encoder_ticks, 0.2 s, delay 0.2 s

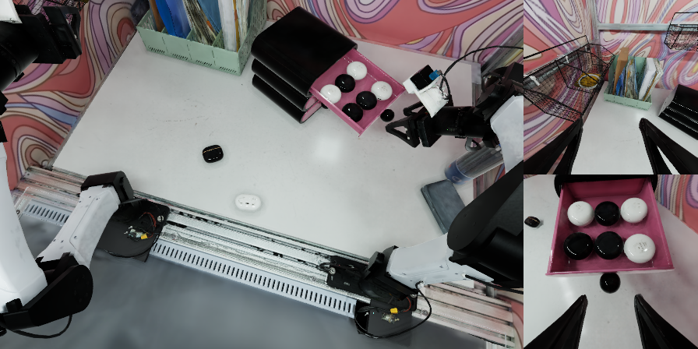R joints -13 92 69 -52 -42 -66, 347 -272 150, 35 61 -71, 85 -52 -3, 59. L joints 26 35 68 -50 11 3, 198 362 387, 93 23 -27, 24 -97 0, 72. Camera -96 -66 696, 38 10 -92, 28 -96 0
1895,3095,2835,1451,1565,1296,59,2343,2447,2826,1482,2178,2084,72

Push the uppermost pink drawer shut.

1997,3132,2821,1607,1545,1405,59,2343,2447,2826,1482,2178,2084,72
